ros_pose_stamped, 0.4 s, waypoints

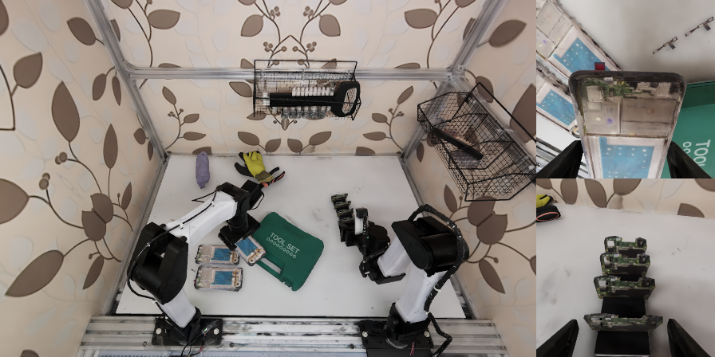R 362 -237 37, 92 16 -37, 17 -99 0, 78. L 254 160 105, 0 0 -100, 70 -71 0, 73. Camera -135 62 899, 63 1 -77, 1 -100 -1
right_pose: {position: {x: 0.3618, y: -0.2368, z: 0.0375}, orientation: {x: -0.825, y: -0.071, z: -0.559, w: 0.047}}
right_gripper: {position: 0.0782}
left_pose: {position: {x: 0.2542, y: 0.1600, z: 0.1055}, orientation: {x: -0.925, y: -0.381, z: 0.000, w: 0.001}}
left_gripper: {position: 0.0730}

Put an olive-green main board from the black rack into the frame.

right_pose: {position: {x: 0.3647, y: -0.2364, z: 0.0333}, orientation: {x: -0.827, y: -0.072, z: -0.556, w: 0.046}}
right_gripper: {position: 0.0596}
left_pose: {position: {x: 0.2480, y: 0.0600, z: 0.1033}, orientation: {x: -1.000, y: -0.021, z: 0.001, w: 0.004}}
left_gripper: {position: 0.0669}
